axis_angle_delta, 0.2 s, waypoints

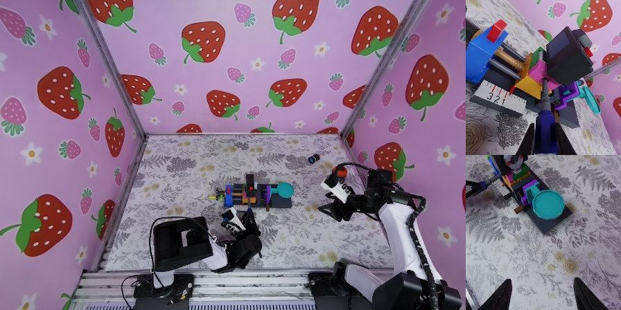R 231 -272 182, 42 52 -74, 77 -63 -1, 63. L 230 0 82, 94 -24 -23, -1 -71 71, 19. Camera -123 66 883, 64 0 -77, -1 -100 0

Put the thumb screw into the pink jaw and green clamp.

right position: 0.0 0.0 0.0; gripper: 6.3
left position: 0.1 -0.2 -0.3; rotation: -0.13 0.35 -0.93 1.1; gripper: 0.0
